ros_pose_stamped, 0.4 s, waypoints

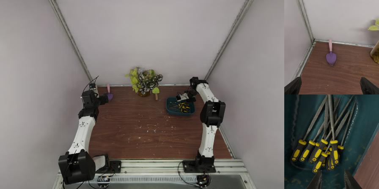R 471 -314 94, 13 13 -98, 98 15 14, 38. L 400 365 275, 89 13 -44, 14 -99 0, 93. Camera -126 50 897, 65 1 -76, 0 -100 -2
right_pose: {position: {x: 0.4714, y: -0.3142, z: 0.0944}, orientation: {x: 0.646, y: 0.758, z: 0.089, w: 0.007}}
right_gripper: {position: 0.0375}
left_pose: {position: {x: 0.4004, y: 0.3653, z: 0.2751}, orientation: {x: -0.845, y: -0.062, z: -0.529, w: 0.036}}
left_gripper: {position: 0.0926}

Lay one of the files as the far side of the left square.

right_pose: {position: {x: 0.4855, y: -0.3158, z: 0.0909}, orientation: {x: 0.629, y: 0.776, z: 0.027, w: 0.038}}
right_gripper: {position: 0.0381}
left_pose: {position: {x: 0.4004, y: 0.3653, z: 0.2750}, orientation: {x: -0.846, y: -0.062, z: -0.529, w: 0.036}}
